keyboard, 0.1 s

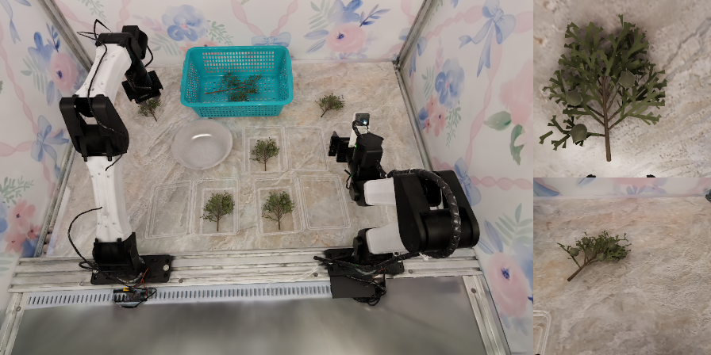R 254 745 527, 6 36 93, 100 -5 -4, 93. L -369 754 668, -6 99 15, 88 -2 47, 29. Camera 838, 0 89 46, 100 0 0

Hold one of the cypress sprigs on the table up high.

L> x1
